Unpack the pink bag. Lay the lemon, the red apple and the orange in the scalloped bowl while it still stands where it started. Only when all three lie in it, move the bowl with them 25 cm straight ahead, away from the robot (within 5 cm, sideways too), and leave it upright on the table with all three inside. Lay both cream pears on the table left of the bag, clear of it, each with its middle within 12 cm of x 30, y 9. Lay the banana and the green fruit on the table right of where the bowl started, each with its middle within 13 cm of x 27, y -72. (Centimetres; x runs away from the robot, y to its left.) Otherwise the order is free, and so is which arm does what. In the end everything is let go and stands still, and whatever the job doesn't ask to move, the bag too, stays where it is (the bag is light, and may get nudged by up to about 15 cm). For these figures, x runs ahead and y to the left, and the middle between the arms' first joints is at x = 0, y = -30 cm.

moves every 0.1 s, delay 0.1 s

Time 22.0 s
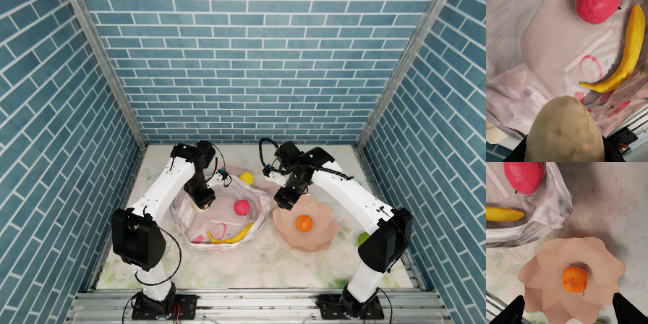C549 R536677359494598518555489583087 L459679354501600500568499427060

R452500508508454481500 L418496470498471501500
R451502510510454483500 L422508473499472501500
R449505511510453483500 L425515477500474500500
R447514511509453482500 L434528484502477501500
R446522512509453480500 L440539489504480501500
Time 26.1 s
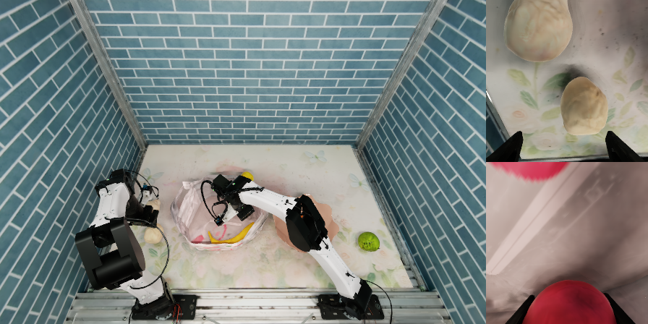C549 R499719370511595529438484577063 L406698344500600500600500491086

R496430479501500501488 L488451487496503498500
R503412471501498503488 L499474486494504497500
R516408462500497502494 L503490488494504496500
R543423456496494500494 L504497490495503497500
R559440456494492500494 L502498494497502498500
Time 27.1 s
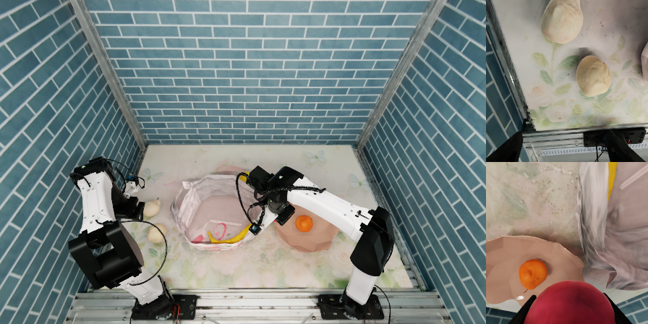C549 R532686346508598518429493570061 L402683341502600498599498490086

R536521489498487505500
R514514496500490505500
R501507501501493504500
R493499504502495503500
R495498503502497502500
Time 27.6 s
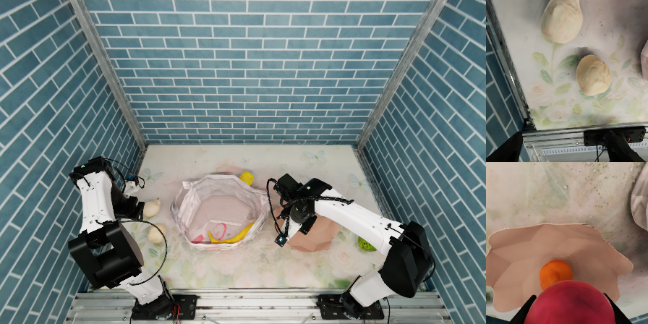C549 R545693341503599514422493563061 L402682341502600498599498489086

R497498501
R498498500
R499498499
hold
hold
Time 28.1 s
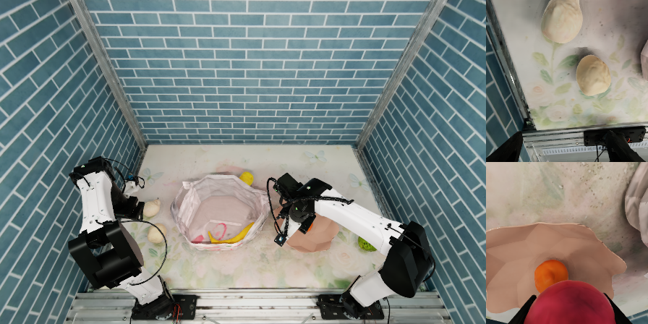C549 R545693342502599515421492561061 L402682341502600498599498489086

hold
R506502492503500501500
R512506484506500500500
R511523484511500500500
R505536491516500499500
R499539505514502499500
R495534517511503500500
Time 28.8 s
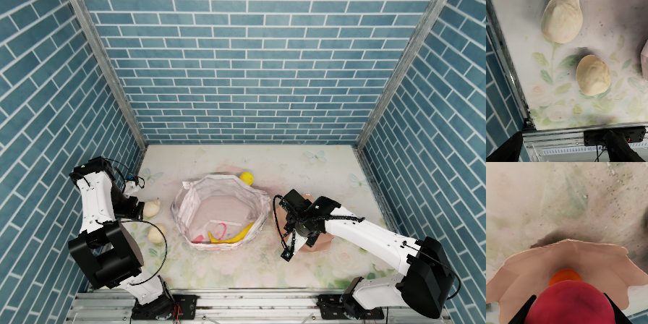C549 R549700334502598522419489558061 L402682341502600498599498489086

R492522524510504502500
R494522521507503501500
R498518514504502500500
R500512510503502499500
R501507508502502499526
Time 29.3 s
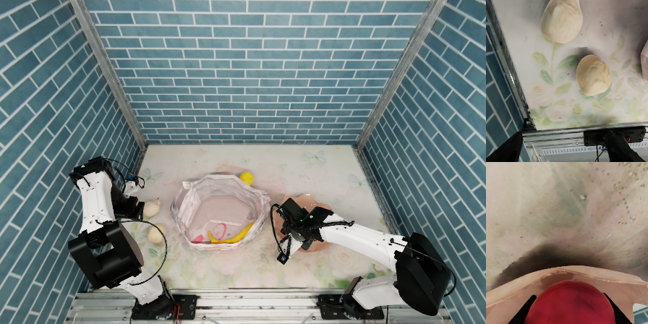C549 R547708337500596529420482557061 L402682341502600498599498489086

R502506506501502498526
R503506504501501497517
R503506504500501497500
R503493499
R502479493
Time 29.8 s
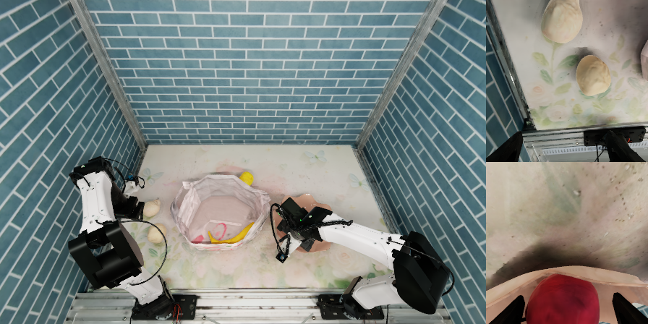C549 R547709339500595530420482558085 L402682341502600498599498489086

R498454495500505502500
R493431500501509507500
R483428523500518514500
R480440540496525519500
R479465554490532523500
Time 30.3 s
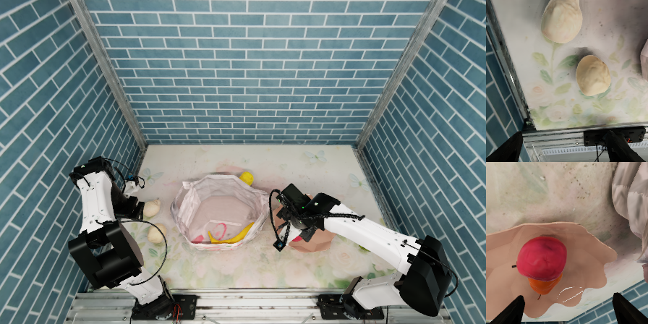C549 R543690344496594534428474564085 L402682341502600498599498489086

R477484561486535526500
R473493559484536529500
R469490559485537532505
R465490558485538533506
R463492558483538533500
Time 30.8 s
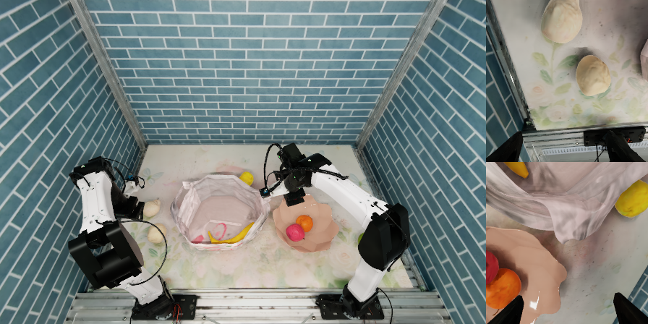C549 R536685372483595527474469591089 L402682341502600498599498489086

R458502558481538533500
R455511557478538532500
R451526548477535530500
R448536539477533529500
R454536522480526524500
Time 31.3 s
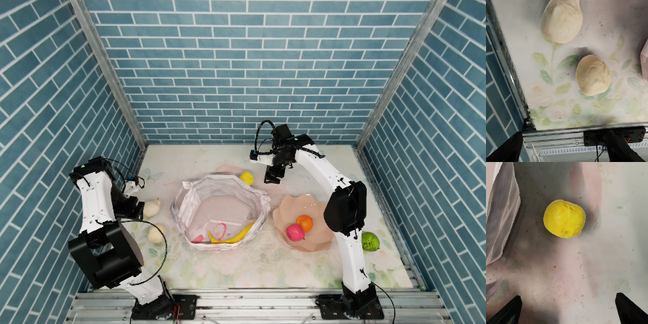C549 R523693398464591522527488595091 L402682341502600498599498489086

R459529516486520520500
R469508510493513515500
R475492508499507512500
R479484505502503510500
R481484503502500509500
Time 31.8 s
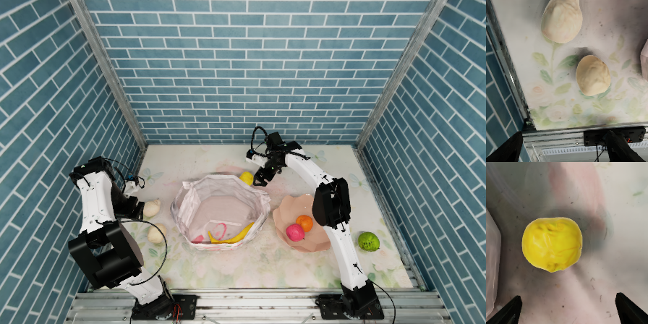C549 R516706403457589517549507587091 L402682341502600498599498489086

R483485501502499508500
R484486500501498507500
R486487500502498506500
R490489501502499504500
R495496500
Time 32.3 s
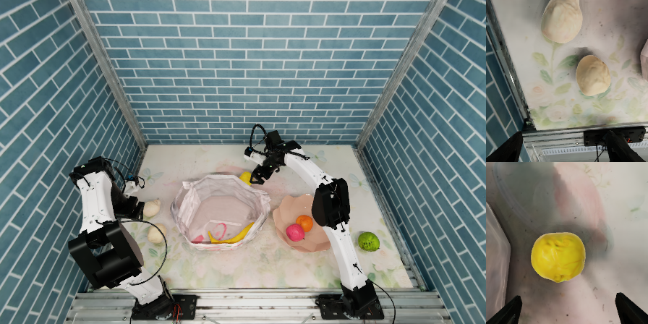C549 R512703404452586518549509587091 L402682341502600498599498489086

R499497500
R501498501
R502498501
R501498501
R501498501
R501498501
R501498501
R501498501
R501498501
R501499500
hold
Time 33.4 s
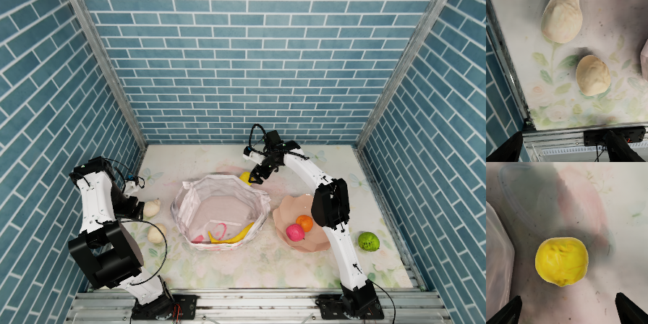C549 R511703404451585518548509587091 L402682341502600498599498489086

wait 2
R494511501497505501500
R486523502494509502500
R479535505494510502500
R474548505494508501500
R477553506494506499500
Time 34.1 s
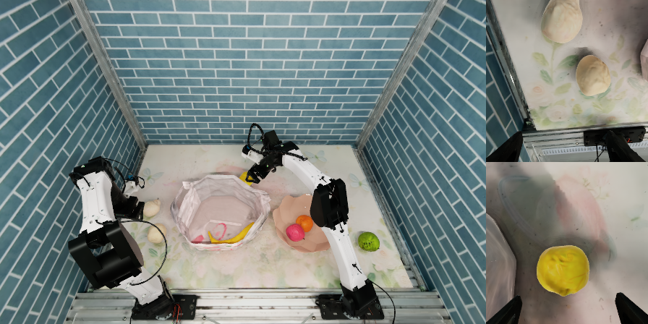C549 R507704405449584520553512584091 L402682341502600498599498489086

R482548507496504498500
R491530507498503499500
R496516506
R498509505
R499509504
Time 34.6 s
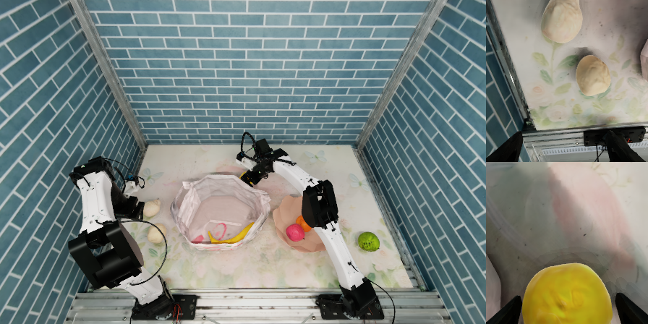C549 R502715406450585518556516581091 L402682341502600498599498489086

R499510503500501499494
R500512502499501499494
R500512501499501499488
R500511500499501499488
R500507500499500499488
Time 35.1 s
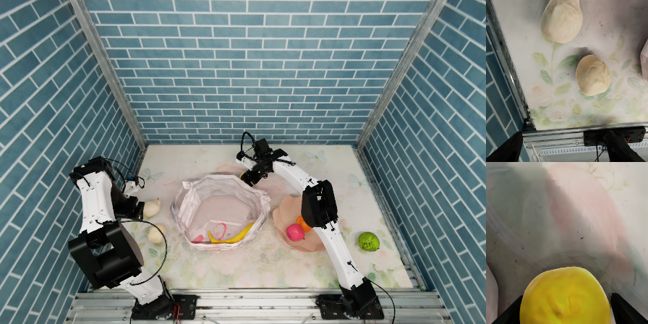C549 R502716407450585519557515581079 L402682341502600498599498489086

R500504499499500499488
R506494497499500499488
R512484493499500499488
R523467488500501499488
R534450482500502500488
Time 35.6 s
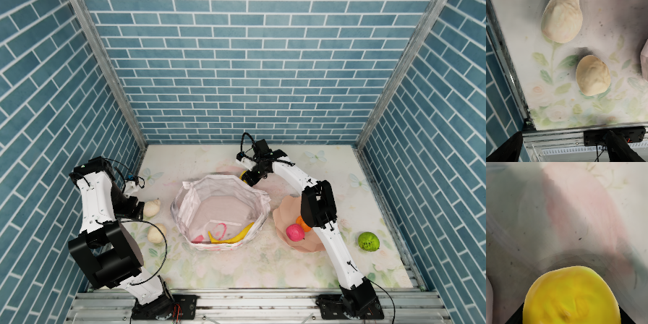C549 R502717407451585519557515581064 L402682341502600498599498489086

R544433474502504501494
R551420474506507503494
R554420467509508504494
R553425463511509505504
R551443455511510506500
